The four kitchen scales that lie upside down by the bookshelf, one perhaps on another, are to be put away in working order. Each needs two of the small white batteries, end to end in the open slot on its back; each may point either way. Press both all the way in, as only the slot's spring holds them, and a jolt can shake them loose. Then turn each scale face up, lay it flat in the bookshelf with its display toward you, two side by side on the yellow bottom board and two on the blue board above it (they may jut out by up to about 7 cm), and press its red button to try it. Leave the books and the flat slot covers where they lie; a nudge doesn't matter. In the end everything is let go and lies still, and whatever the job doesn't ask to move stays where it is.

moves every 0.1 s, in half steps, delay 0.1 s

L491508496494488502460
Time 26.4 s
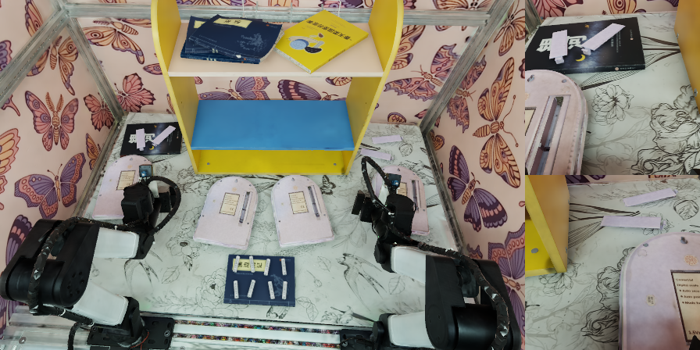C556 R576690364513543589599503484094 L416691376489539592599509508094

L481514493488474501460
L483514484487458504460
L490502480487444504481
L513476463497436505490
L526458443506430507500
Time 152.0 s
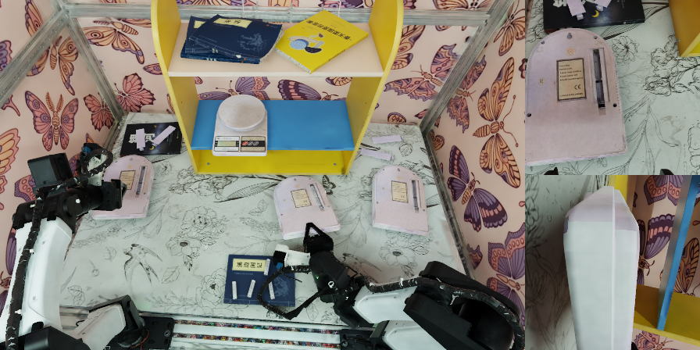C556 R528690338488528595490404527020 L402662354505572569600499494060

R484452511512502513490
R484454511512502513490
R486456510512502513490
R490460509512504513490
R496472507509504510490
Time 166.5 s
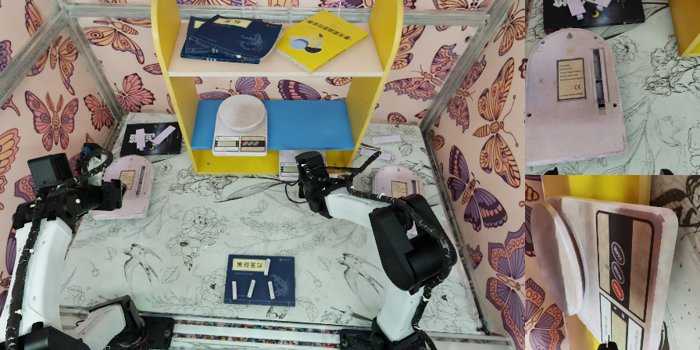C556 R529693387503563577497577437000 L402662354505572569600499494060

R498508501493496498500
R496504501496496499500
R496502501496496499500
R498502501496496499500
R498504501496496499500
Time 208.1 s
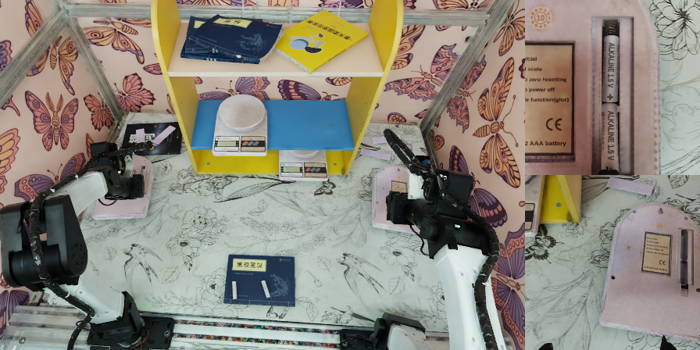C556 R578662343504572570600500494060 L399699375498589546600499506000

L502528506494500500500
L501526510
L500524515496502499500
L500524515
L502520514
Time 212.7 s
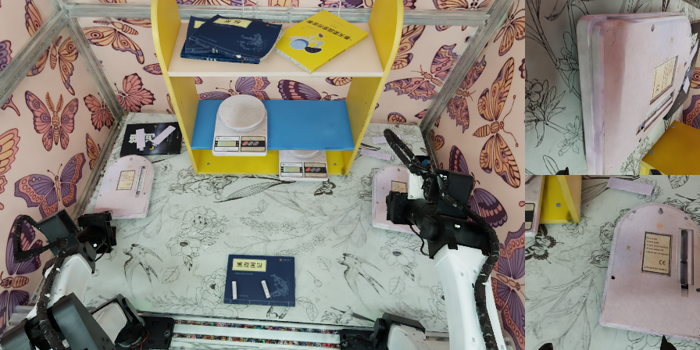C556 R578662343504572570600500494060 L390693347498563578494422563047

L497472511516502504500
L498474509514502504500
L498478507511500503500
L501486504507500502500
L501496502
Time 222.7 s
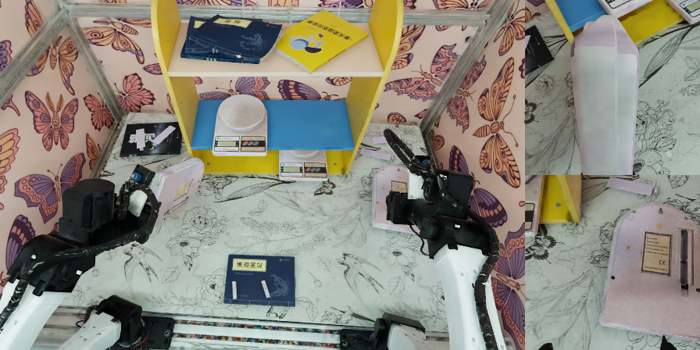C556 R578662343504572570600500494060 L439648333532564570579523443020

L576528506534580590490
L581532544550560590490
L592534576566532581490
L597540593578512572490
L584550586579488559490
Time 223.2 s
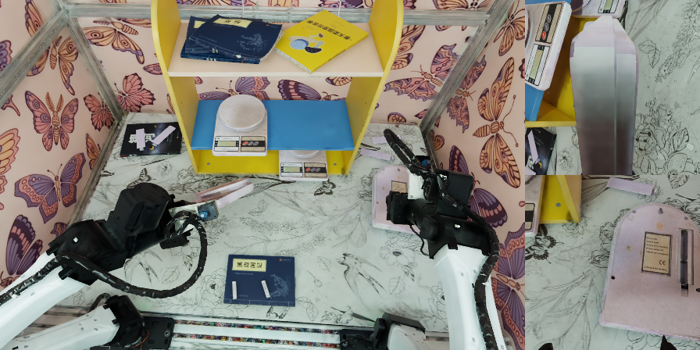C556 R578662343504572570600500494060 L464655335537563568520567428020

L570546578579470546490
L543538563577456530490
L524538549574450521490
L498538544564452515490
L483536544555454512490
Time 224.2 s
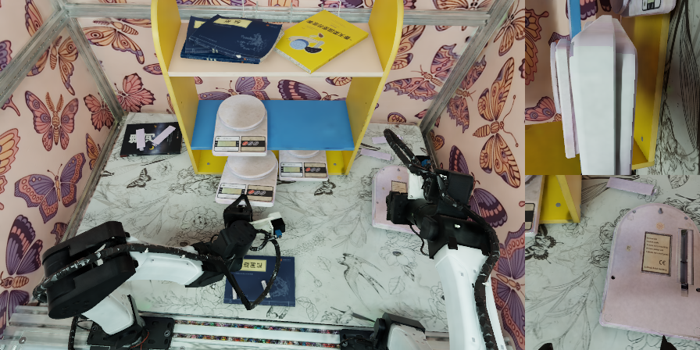C556 R578662343504572570600500494060 L483678357511522597502598478020

L481526611512492507490
L495520609511496503490
L498520602511496501490
L494522589506496500490
L491528579
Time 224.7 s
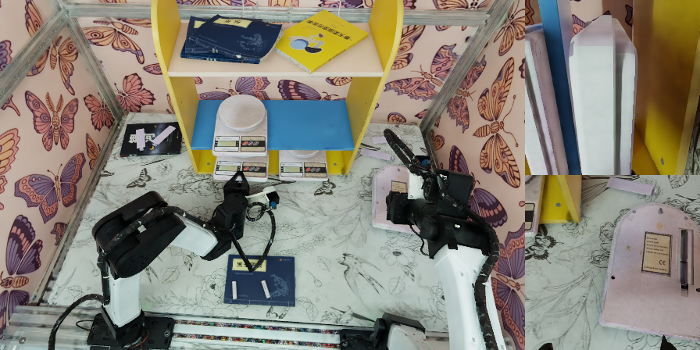C556 R578662343504572570600500494060 L479684382504514599499599486020

L490526559499496502490
L490524546
L489520528498494501490
L489518520498494501490
L489518511498494501490
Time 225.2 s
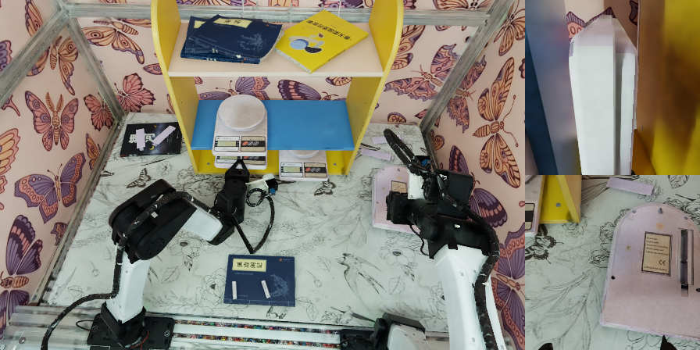C556 R578662343504572570600500494060 L479686391504513599498599487020

L489516505498494501490
L488514503498494499490
L488512503498494499490
L488512503498494499490
L487512504498492499490
L486512502498492499490
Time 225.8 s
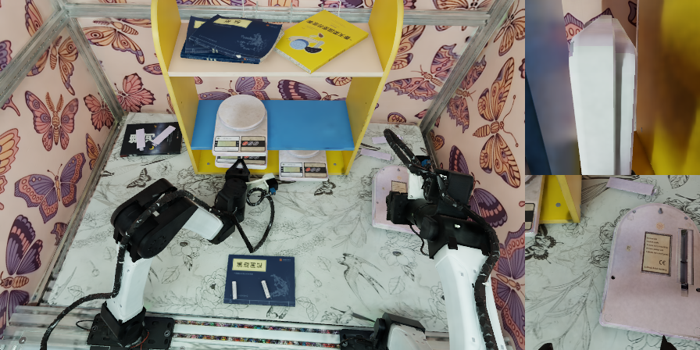C556 R578662343504572570600500494060 L479687391504514599498599486020

L490510501498494499490
L492506500
L492504500
L494504500
L496504499
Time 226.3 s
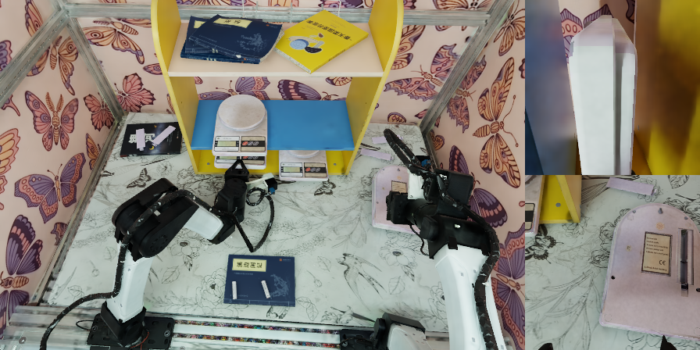C556 R578662343504572570600500494060 L478687392503514599499599486020

L498504499
L499504498
L499504498
L499504498
L499504498
L499504498
L499504498
L499504498
L499504498
L501504498
L502506499
L502510499
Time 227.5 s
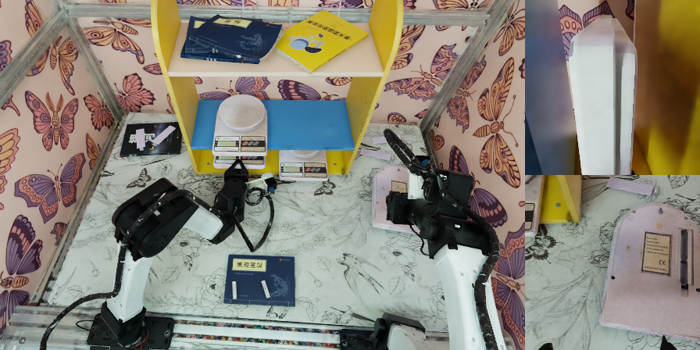C556 R578662343504572570600500494060 L478688392502514599499599486020

L502512499
L502518499
L502520499
L502520501
L502516501501500496490
L502510501503500495490
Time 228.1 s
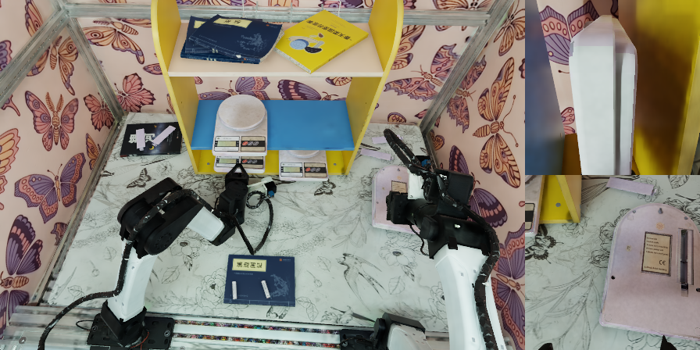C556 R578662343504572570600500494060 L477694391501518598496598482020

L503506503504500493490
L503512503504500493490
L503516503503500495490
L503520503
L503524503
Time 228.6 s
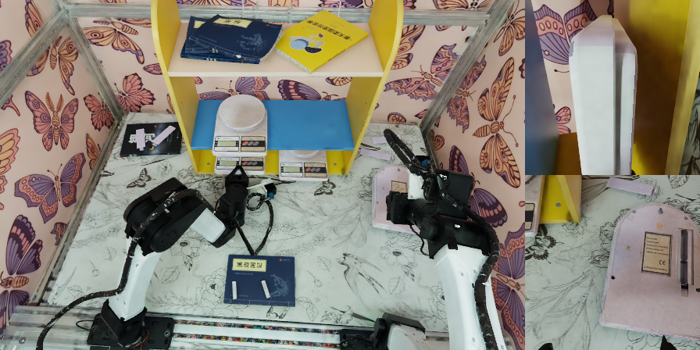C556 R578662343504572570600500494060 L477695392502516599499599484020

L502526501
L502528501
L502528499494502502490
L502530499493502504490
L501532498489502505490
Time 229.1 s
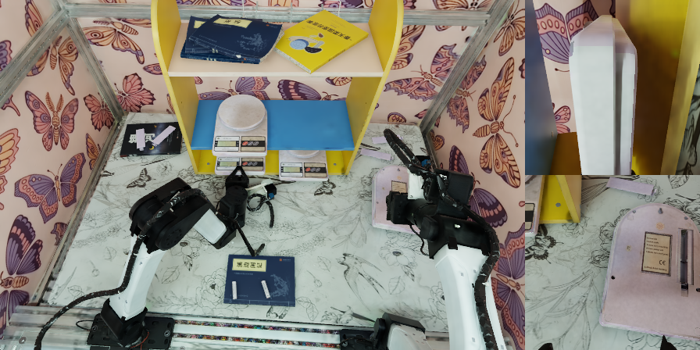C556 R578662343504572570600500494060 L478696392502514599501599486020

L499536498487502506490
L499540496483502505509
L499546496479502508500
L498550494474502509514
L498554492470502511500
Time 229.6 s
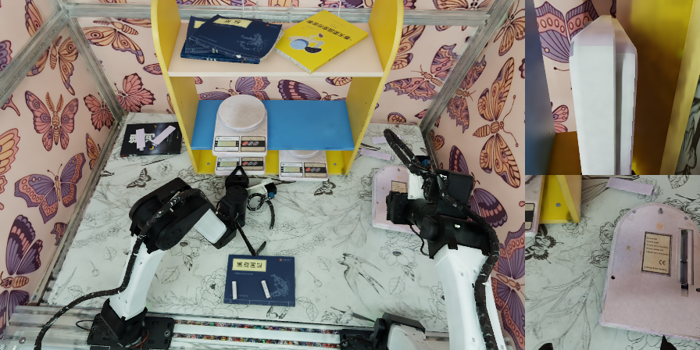C556 R578662343504572570600500494060 L478697392501516599502599484025

L498546492472502510506
L502530493477504506500
L505516495480504503505
L505512495482504503506
L505508495484504502509
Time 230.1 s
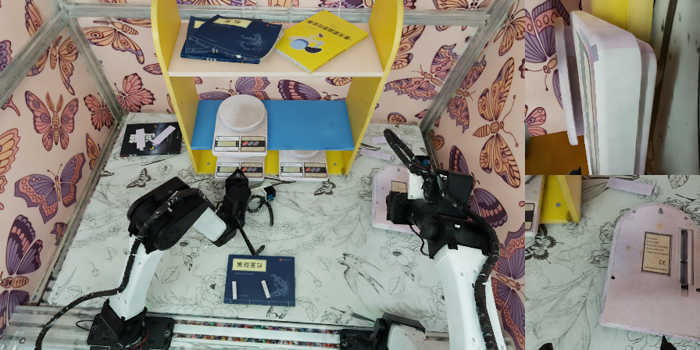C556 R578662343504572570600500494060 L477703392500526596500596474037

L505506495488504503506
L505506495488504503500
L505510495491506505500
L504510493491506505500
L504510493491506505500
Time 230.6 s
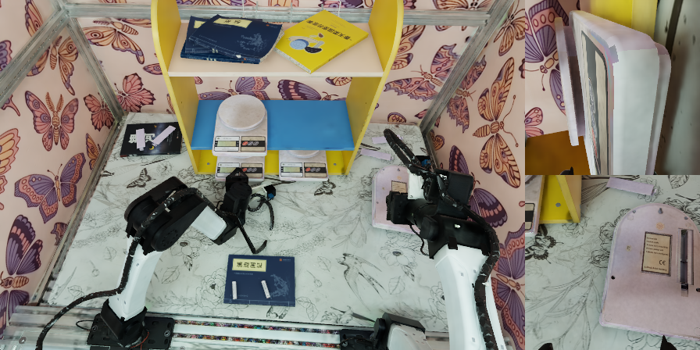C556 R578662343504572570600500494060 L477702392500527596501596473042

L504510493491504505500
L502510493491504505500
L500510494493504504500
L501510496495502504500
L499510496
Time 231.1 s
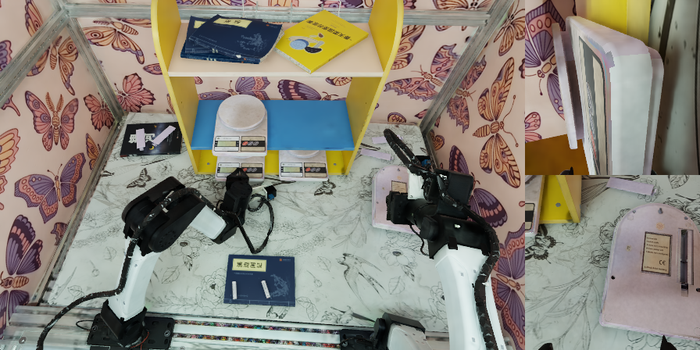C556 R578662343504572570600500494060 L478702391502530595499595470042

L497508497
L498506499
L498504499
hold
hold
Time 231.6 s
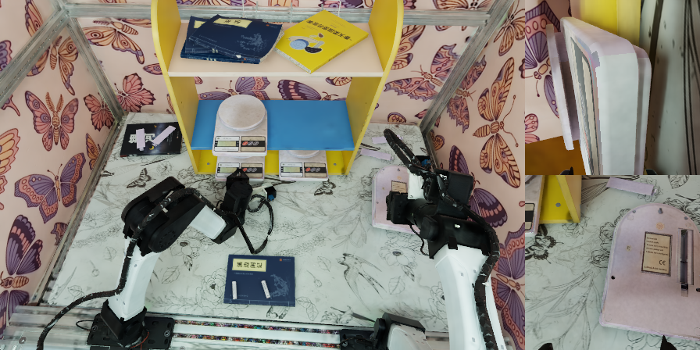C556 R578662343504572570600500494060 L477703391501531595499595469042

L498500494
L497500488
L495496474500496500500
L493494460
L493490446
L494488433
L492482436497496505500
L494476441496494507500
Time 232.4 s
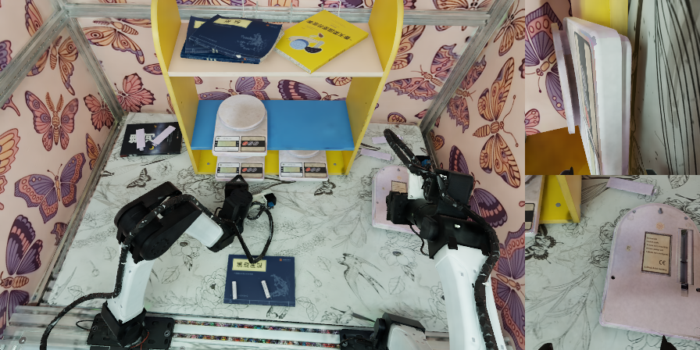C556 R578662343504572570600500494060 L478701381503532595498595468042

L496468464490496507460
L496472478482498509460
L492488502474498509478
L498498523469500507500
L501508539470500504500
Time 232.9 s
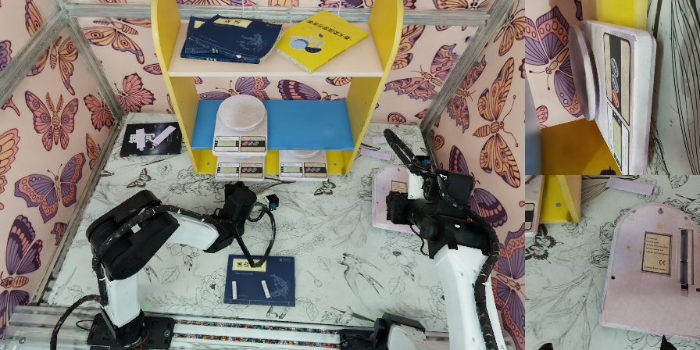C556 R578662343504572570600500494060 L479692378502537593498593463000

L497518542473500501500
L498526532480500503500
L503534524485500504500
L502538516489500505500
L501542512491500505500
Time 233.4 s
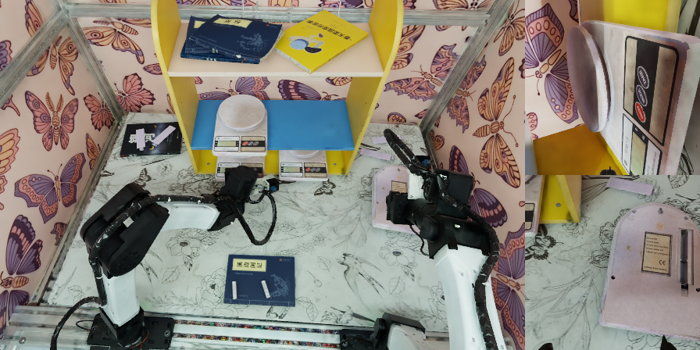C556 R578662343504572570600500494060 L479690386502546589500589454000

L500536506493500506500
L502530506495500504500
L502524506495500504500
L502524506495500504500
L502524506
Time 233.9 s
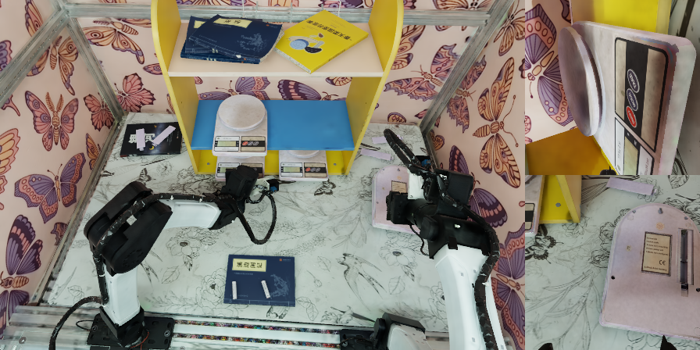C556 R578662343504572570600500494060 L479692386502547588500588453000

L501524504
L499522502
L498514501
L499504502
hold
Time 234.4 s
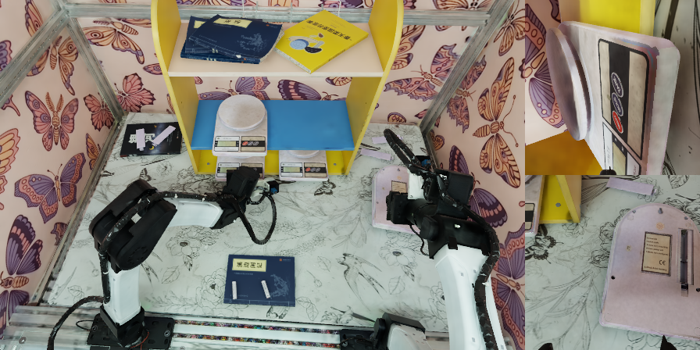C556 R578662343504572570600500494060 L479695387501549587498587451000

hold
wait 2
L502502501
L504504505
L504506513
L505506519
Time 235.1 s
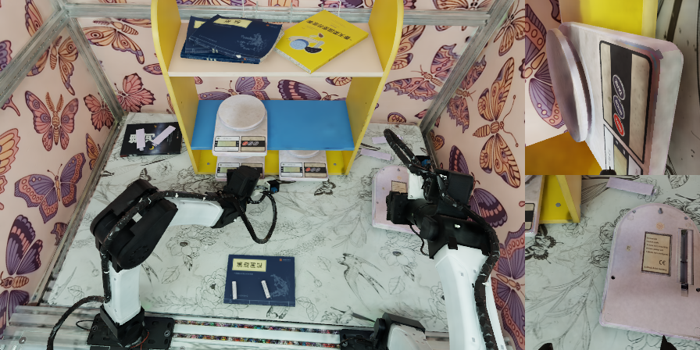C556 R578662343504572570600500494060 L479695388501549587498587451000

L508506527
L509506531
L508508529
L505510526
L505512517502502501500
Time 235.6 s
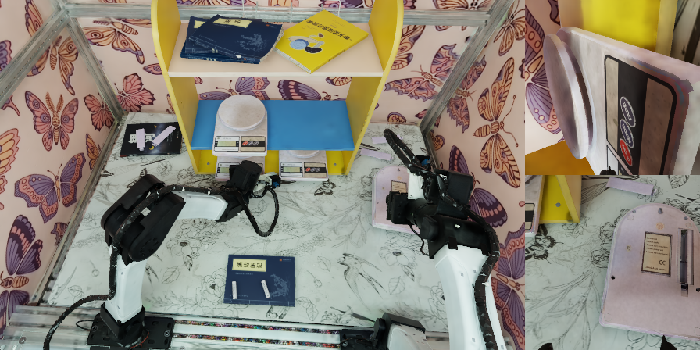C556 R578662343504572570600500494060 L480697393500550587500587450000

L505510511
L504510505
L505504505506502498500
L502508501
L499514498
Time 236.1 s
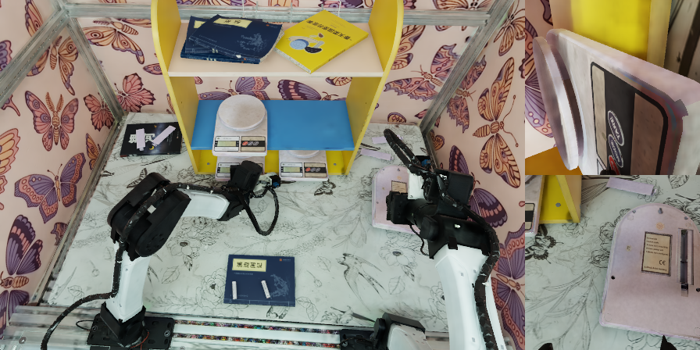C556 R578662343504572570600500494060 L481700395500549587500587451000

L498518494
L495522491
L493524490497502505500
L492526486498502507500
L490526486496502507500
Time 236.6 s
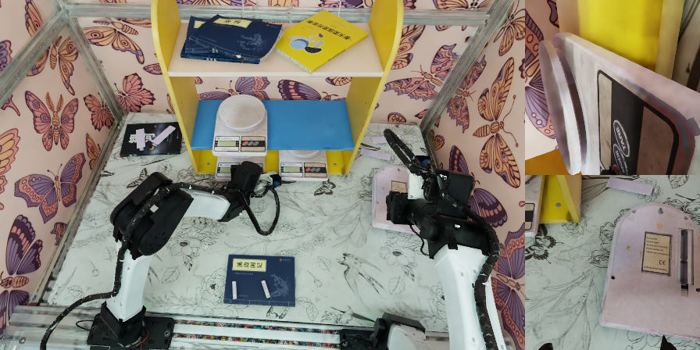C556 R578662343504572570600500494060 L481700396501547588502588453000

L490526486496502507500
L492526486496502507500
L490526486496502507500
L492526486496502507500
L492524486496502507500
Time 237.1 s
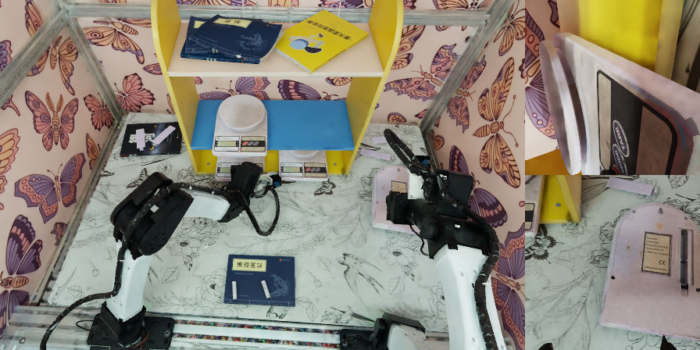C556 R578662343504572570600500494060 L481700395502546589501589454000

L492524488493502506500
L493522490493502506500
L493522490491500507500
L493522490491500507500
L493522490491500507500
